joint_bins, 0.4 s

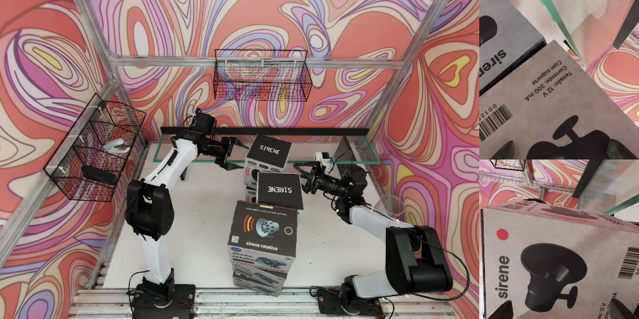R joints 5 83 38 46 -60 82, 348 -129 249, 43 90 0, 14 -6 -99, 72. L joints -16 110 103 -48 51 -84, 412 57 249, 15 -84 -51, 72 -26 64, 68. Camera -155 54 881, 66 2 -75, 3 -100 0

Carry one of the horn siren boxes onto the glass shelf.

128 128 128 128 128 128 195 127 128 127 129 127 127 190
